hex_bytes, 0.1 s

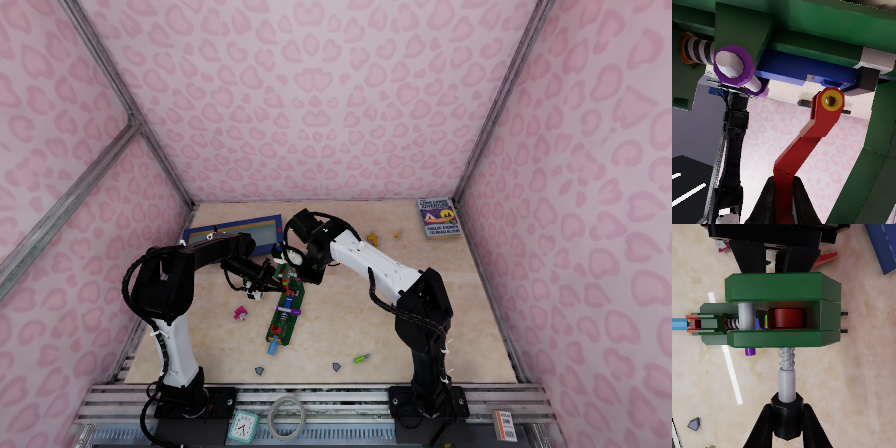R -99 713 403, -35 93 8, 22 0 98, 21. L -176 782 403, 87 41 -29, 21 23 95, 12. Camera 884, -1 77 64, 100 2 0

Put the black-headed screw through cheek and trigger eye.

7FC8007FC800800800FFF800800800800800800FFF
